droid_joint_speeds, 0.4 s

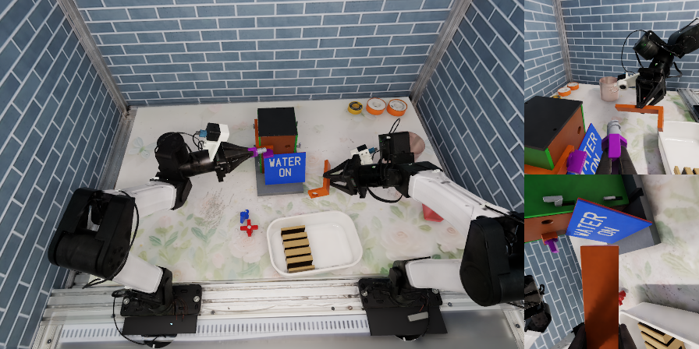R joints 7 71 40 -20 -49 52, 273 -148 153, 31 80 -52, -30 -44 -85, 23. L joints -15 84 34 51 62 -1, 301 71 243, 22 -98 0, -98 -22 0, 8. Camera -179 35 836, 57 0 -82, -3 -100 -2

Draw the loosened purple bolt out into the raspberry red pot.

[0.73, -0.08, 0.51, -1.28, 1.19, -0.28, 1.00, 0.10, 0.12, 0.14, 0.09, 0.26, -0.13, 0.99]
